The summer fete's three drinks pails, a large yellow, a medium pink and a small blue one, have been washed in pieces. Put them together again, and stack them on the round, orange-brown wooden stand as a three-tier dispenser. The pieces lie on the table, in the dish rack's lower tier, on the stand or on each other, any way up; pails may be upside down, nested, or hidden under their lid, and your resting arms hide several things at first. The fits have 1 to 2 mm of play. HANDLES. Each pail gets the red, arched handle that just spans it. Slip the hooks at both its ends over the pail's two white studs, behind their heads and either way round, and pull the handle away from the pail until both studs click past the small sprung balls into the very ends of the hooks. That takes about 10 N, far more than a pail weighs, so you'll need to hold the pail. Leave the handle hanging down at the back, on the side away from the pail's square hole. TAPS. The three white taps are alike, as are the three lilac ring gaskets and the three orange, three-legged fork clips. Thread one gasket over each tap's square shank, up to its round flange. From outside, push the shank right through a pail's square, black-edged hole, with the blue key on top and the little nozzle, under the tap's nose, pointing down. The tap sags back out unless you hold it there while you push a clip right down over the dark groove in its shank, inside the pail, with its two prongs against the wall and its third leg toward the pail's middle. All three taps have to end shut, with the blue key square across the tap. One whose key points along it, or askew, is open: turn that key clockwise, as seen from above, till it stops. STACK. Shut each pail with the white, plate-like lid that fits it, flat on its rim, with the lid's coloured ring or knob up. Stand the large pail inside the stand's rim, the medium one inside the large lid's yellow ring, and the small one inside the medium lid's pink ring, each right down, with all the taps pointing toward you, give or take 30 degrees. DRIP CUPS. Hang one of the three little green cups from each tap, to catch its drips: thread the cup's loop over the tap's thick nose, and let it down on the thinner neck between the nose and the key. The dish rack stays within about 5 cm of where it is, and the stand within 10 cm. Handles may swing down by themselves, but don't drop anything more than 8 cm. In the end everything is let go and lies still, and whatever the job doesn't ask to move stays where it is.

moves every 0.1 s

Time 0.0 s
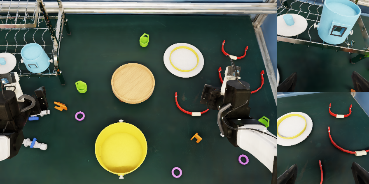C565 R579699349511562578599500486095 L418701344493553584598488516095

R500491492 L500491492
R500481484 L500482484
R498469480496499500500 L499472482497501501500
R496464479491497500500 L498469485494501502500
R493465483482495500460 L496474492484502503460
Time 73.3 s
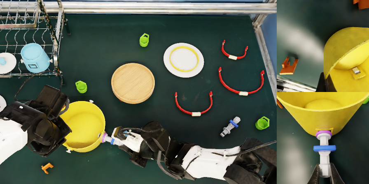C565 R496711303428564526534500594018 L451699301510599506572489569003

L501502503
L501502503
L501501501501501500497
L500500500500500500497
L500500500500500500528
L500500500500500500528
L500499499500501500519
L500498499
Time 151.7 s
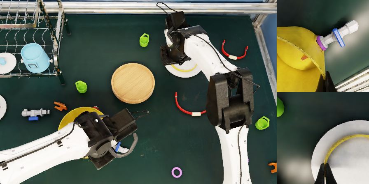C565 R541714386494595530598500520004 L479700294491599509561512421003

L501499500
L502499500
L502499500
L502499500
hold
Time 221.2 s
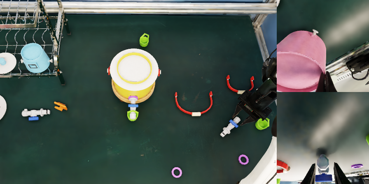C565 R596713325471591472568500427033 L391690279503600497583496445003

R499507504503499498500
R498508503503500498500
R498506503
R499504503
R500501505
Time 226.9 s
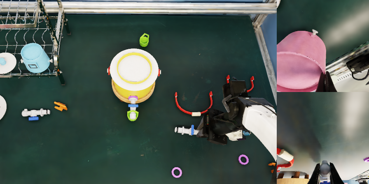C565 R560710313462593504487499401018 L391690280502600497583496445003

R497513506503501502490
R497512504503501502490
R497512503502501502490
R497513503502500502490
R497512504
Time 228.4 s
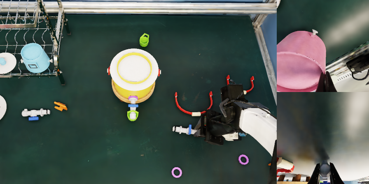C565 R559714314460591508486502401018 L391690280502600497583496445003

hold
R500500499
R499500500
R499499500500500500520
R499499500500500500520
R500499500500500500515
hold
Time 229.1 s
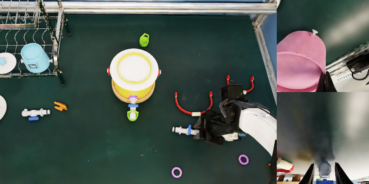C565 R559715314460591507486502401036 L391690280502600497583496445003

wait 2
R504491500
R507482499
R510473500501499500500
R512466503504497499500
R506468507508491499500
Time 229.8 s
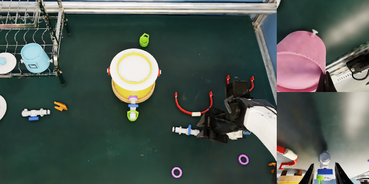C565 R560710314460591507486502401037 L391690280502600497583496445003

R498474508511485498500
R491480511513480498483
R486482515516478498483
R483482518518476498490
R482482521520476498500
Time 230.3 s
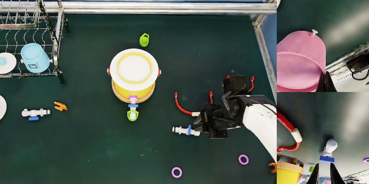C565 R556704317459591509510515402020 L391690280502600497583496445003

R481480524522476498500
R480478526524476498500
R479477526524476498500
R478475526525476498500
R477475526525476499500
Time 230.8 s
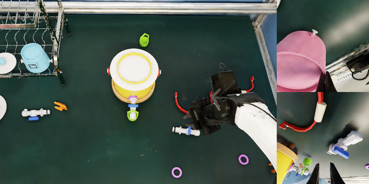C565 R548701321457589514538532413020 L391690280502600497583496445003

R476474526526476499500
R475472525526476499500
R473471524526476499500
R474470523526478500500
R477471522524480500500
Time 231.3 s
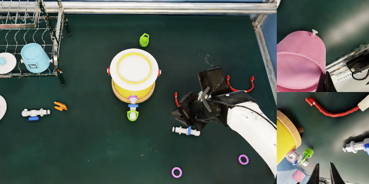C565 R538696324452586519560548436020 L391690280502600497583496445003

R481472520522483500500
R486475519518489501500
R488477517516490501500
R489478516515491501500
R488477515515491501500
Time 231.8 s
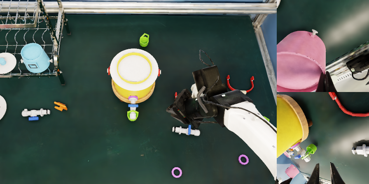C565 R534694325450584521568553449020 L391690280502600497583496445003

R487476515515492502500
R487476515515492502500
R488476516516492502500
R489476516515493502500
R492477516513495502500
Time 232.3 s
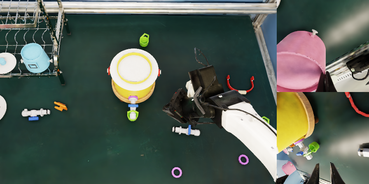C565 R531693326448582523571556458020 L391690280502600497583496445003

R494478515512496502500
R495479514511497502500
R495481513510498502500
R495481513510498503500
R496483512509498502500
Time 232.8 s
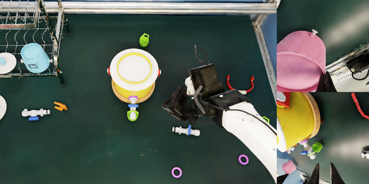C565 R530690327447581525572559462020 L391690280502600497583496445003

R497488508506499502500
R499494504
R500499501
hold
R491496500505494499500
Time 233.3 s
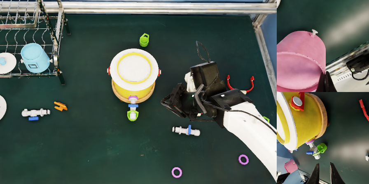C565 R529687329445578529571562467020 L391690280502600497583496445003

R482490501510488499500
R474485501515483499500
R471481503518481499500
R471480503520480499500
R470480502520480499500
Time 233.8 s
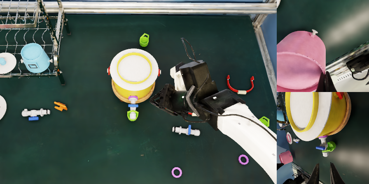C565 R519682329439573530576565495020 L391690280502600497583496445003

R469480502521480499500
R468481502521481499500
R468483502522481499500
R467485503522481499500
R466488505522482499500
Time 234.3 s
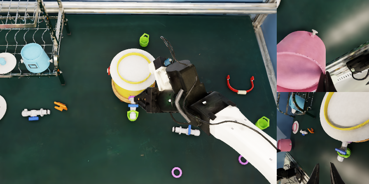C565 R506675327430565531572562531020 L391690280502600497583496445003

R464491506522483499500
R462497508522483498500
R461501508523484498500
R459505511524485498500
R457507512525486498500
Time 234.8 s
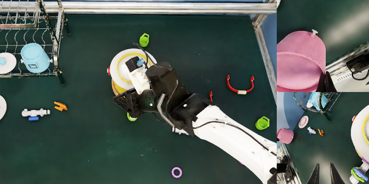C565 R491673327423557528560550563020 L391690280502600497583496445003

R457513514524488498500
R458517516524489498500
R466516516520492499500
R469521516518494499500
R469524515517495499500
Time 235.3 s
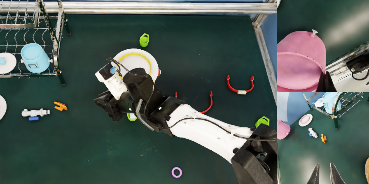C565 R477681329419552529549532581020 L391690280502600497583496445003

R467530515517496499500
R476524512513497499500
R479526510513498500500
R478526510514498500500
R473533508515497500500
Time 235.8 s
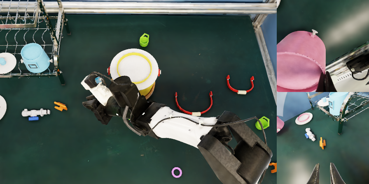C565 R467691331418548530543518588020 L391690280502600497583496445003

R478532505512498499500
R482529505511499499500
R485521506511500501500
R485521506510500501500
R488522504508500500500
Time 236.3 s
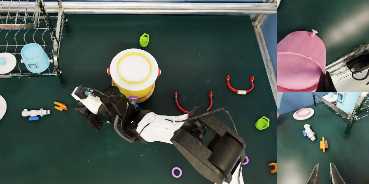C565 R460701330417545532538507592020 L391690280502600497583496445003

R490520503507500500500
R494515504505501500500
R494513505503501500500
R494513505
R493515504501502499500
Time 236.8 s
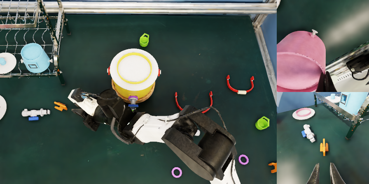C565 R457703331416542533537502593020 L391690280502600497583496445003

R494519503
R494521502501502498500
R496520503
R498517503
R500514502
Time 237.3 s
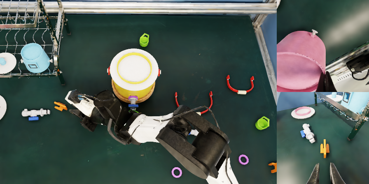C565 R455705331416542533537500593020 L391690280502600497583496445003

R500512502
R501513501
R501513501
R501512500
R501509500
